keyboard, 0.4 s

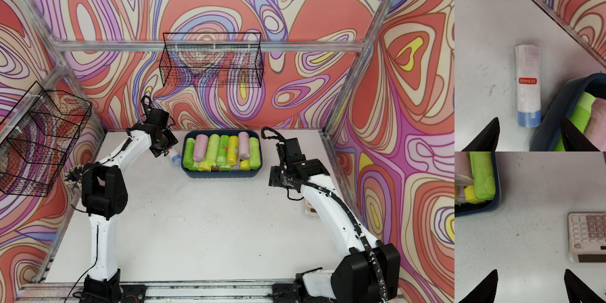R 197 693 443, 8 87 48, 99 0 -16, 70. L -267 773 665, -3 87 50, 80 -28 53, 62. Camera 885, 0 77 63, 100 0 0

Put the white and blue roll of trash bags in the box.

L> a5 f51 w44 i2 q3 l1 z5
